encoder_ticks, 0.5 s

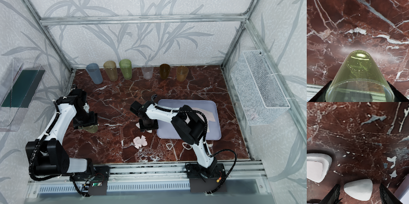R joints 51 120 84 -54 0 42, 244 -9 14, -1 -1 -100, 15 -99 1, 58. L joints 2 80 62 -71 0 -11, 228 311 122, -1 0 -100, 22 -98 0, 72. Camera -132 -36 963, 51 0 -86, -2 -100 -1
2627,3414,3007,1428,2048,2523,58,2069,2962,2753,1239,2047,1923,72

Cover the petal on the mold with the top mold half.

2627,3401,3022,1404,2047,2524,24,2069,2962,2753,1239,2047,1923,52
